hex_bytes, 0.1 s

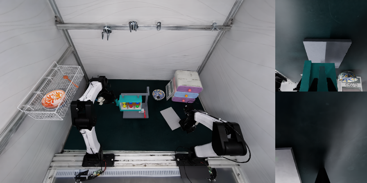R 368 852 329, -1 100 -1, 37 0 -93, 0. L -167 721 487, 42 91 -1, -1 2 100, 10. Camera 865, 1 76 64, 100 -1 0

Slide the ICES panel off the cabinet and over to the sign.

8727E27F88047FE849FFF800800800800800800FFF
